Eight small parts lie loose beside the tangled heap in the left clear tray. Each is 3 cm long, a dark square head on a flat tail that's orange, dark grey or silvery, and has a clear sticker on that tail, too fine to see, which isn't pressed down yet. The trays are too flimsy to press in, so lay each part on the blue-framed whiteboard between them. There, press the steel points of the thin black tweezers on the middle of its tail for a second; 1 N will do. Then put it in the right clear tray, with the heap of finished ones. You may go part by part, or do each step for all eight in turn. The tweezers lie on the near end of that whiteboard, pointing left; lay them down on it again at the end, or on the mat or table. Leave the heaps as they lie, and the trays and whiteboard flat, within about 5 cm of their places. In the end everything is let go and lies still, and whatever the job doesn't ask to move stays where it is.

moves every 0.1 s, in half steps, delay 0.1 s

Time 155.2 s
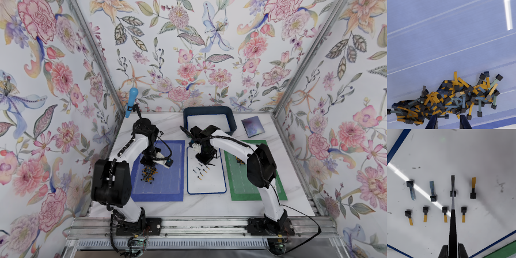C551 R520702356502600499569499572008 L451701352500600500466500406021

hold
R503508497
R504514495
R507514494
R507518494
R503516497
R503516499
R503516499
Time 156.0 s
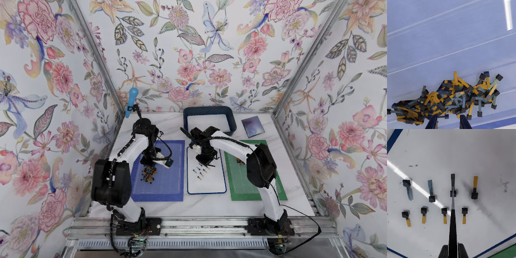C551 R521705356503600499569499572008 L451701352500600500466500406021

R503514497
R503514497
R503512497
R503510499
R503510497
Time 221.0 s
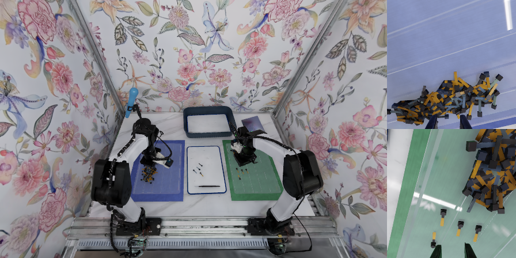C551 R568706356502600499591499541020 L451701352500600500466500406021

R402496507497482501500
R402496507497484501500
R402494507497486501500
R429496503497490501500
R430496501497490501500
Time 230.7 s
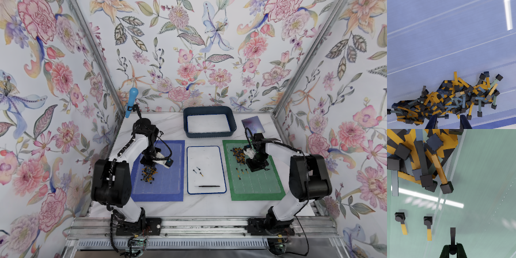C551 R587716351501600499596500529006 L451701352500600500466500406021

R505512498
R506510496
R504510495
R505510493
R505508493
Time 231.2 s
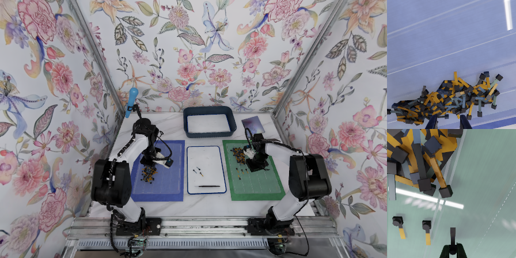C551 R587716351501600499596500529006 L451701352500600500466500406021

R504506495
hold
hold
hold
hold
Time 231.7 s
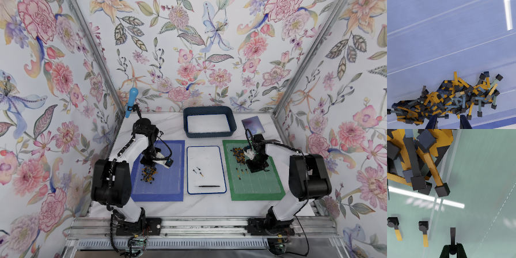C551 R588717351501600499596500528006 L451701352500600500466500406021

R500488500498500499515
R500476500498500499515
R500462500500500500510
R498450504
R489446506503496499500
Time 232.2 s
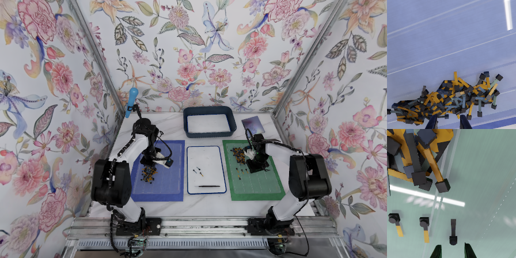C551 R588716350501600497596500527020 L451701352500600500466500406021

R477442508504492500500
R453446504504488500500
R430448501504484500500
R415458497504484500500
R411464500506488500500
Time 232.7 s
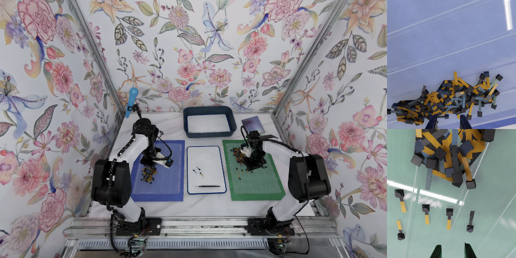C551 R579710351501600497594500535020 L451701352500600500466500406021

R414470499506492502500
R413476501504496502500
R410482502502496501500
R406488502500496500500
R431490499
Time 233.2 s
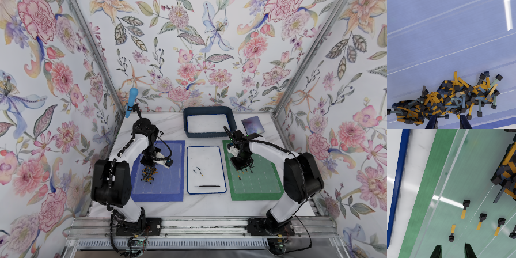C551 R561707350502600498591499542020 L451701352500600500466500406021

R430488501502498501500
R426488500502498501500
R410488502502496501500
R426488500501494503500
R429488499501496503500
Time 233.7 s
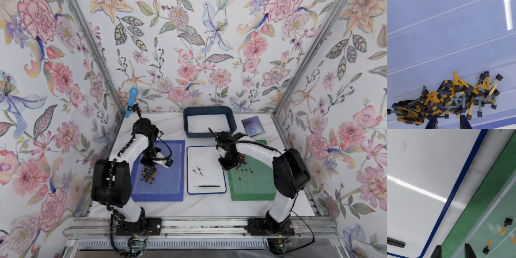C551 R546708350502600499589499546020 L451701352500600500466500406021

R425488497501496503500
R409488499502494501500
R424490496502494501500
R426490495500494500500
R426492495500494500500
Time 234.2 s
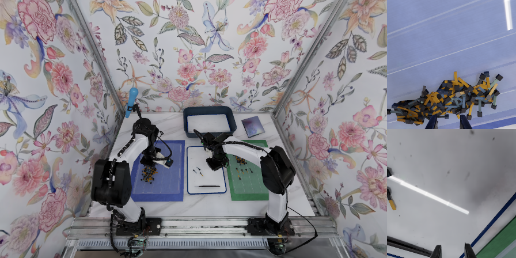C551 R532708349502600499587499549020 L451701352500600500466500406021

R416492498500492500500
R411500491500490500500
R420504488500488500500
R446504490500492500500
R462508493500490500500
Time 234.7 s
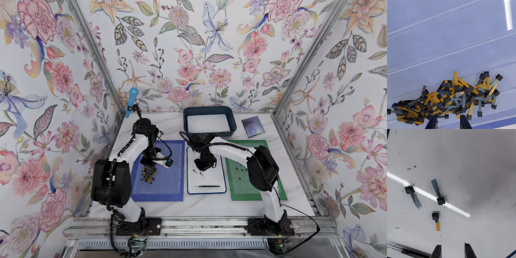C551 R517710350502600500584499554020 L451701352500600500466500406021

R469510496500490500500
R475516498499490502500
R480518496499492502500
R484512496501492503500
R486512496501494503500
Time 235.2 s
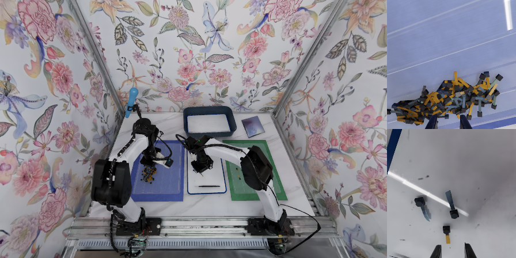C551 R515713350503600499583498555020 L451701352500600500466500406021

R490518494500494500500
R490520492500494500500
R490518492500494500500
R490518492500494500500
R490518494499494502500
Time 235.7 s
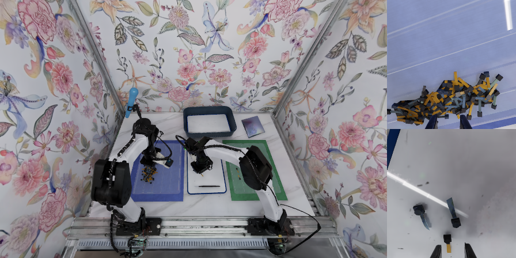C551 R515715350502600499583498555020 L451701352500600500466500406021

R492516494500494500500
R492514492498494499500
R492508492498494499500
R492506492500494500500
R492502492499494502500
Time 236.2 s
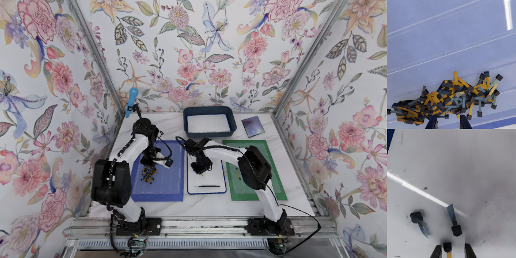C551 R515717350503600499583498555020 L451701352500600500466500406021

R492502492499494502500
R492500492
R495500496
hold
hold
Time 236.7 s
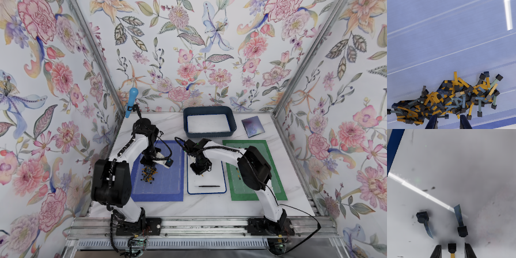C551 R514717349502600499582498558020 L451701352500600500466500406021

hold
R500500500500500500486
R500500500500500500486
R500500500500500500494
hold
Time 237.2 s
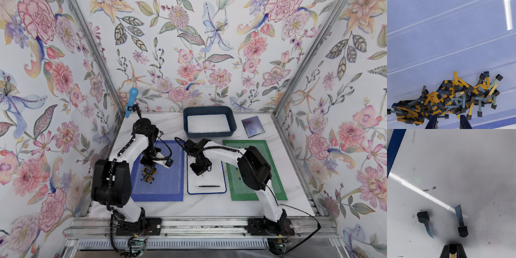C551 R514717349502600499581498558006 L451701352500600500466500406021

hold
hold
R500500500500500500506
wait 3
R500488500
R500476500
R500462500
R497450501
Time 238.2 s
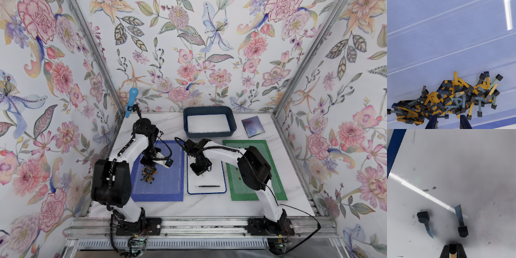C551 R514717349503600499581498558006 L451701352500600500466500406021

R507444505502506501500
R519444506502510501500
R547444502502516501500
R567440500503518503500
R589444500505520504500
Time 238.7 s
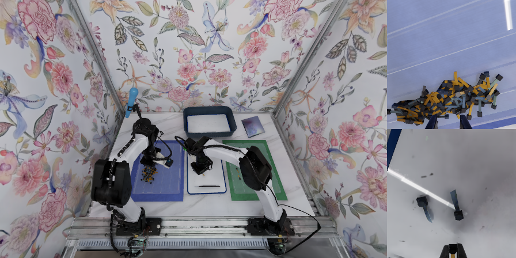C551 R518713348505600497583498556006 L451701352500600500466500406021

R595454501507520505500
R587466499507516505500
R582474502507514505500
R580476505508512508500
R580476505508510508500
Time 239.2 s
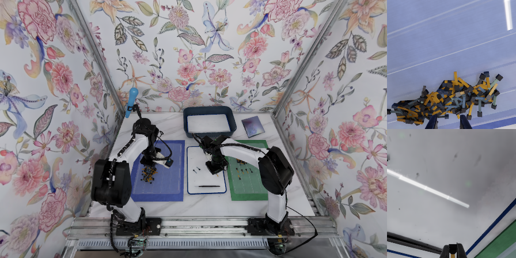C551 R538709345505600495589497546006 L451701352500600500466500406021

R583476504508510506500
R583476504508510506500
R584480502508508506500
R586482501508508506500
R586482501507508503500
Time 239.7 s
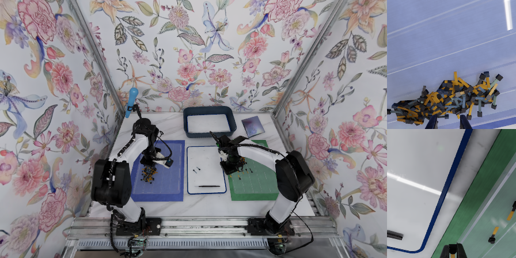C551 R556709344504600495592498538006 L451701352500600500466500406021

R582482502507508503500
R577492502507508503500
R570500499507508503500
R554502501508506501500
R540508504508506501500
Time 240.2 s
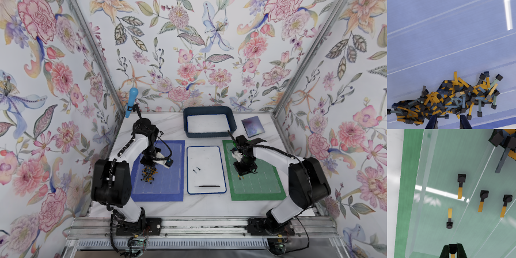C551 R571710342503600495595499531006 L451701352500600500466500406021

R527510507508508501500
R520508508508508501500
R511508509508506501500
R506508511508504501500
R505510509508502501500
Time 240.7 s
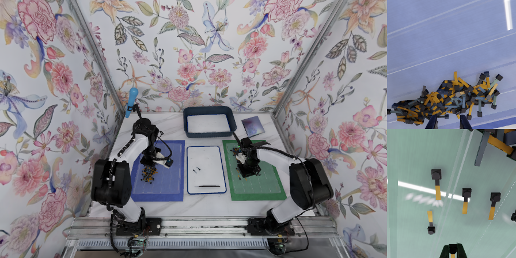C551 R574714342502600496596499528006 L451701352500600500466500406021

R505508509506502500500
R506510507
R505512509
R507516505
R507510505
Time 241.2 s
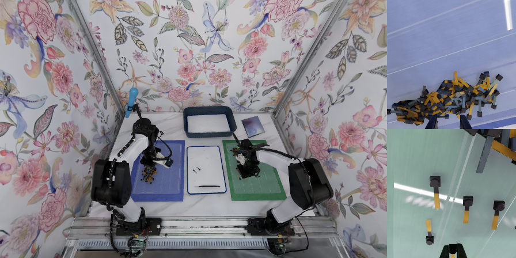C551 R574716342501600497596499528006 L451701352500600500466500406021

R507504505
R506498507
R507498505
R507498503
R506498502
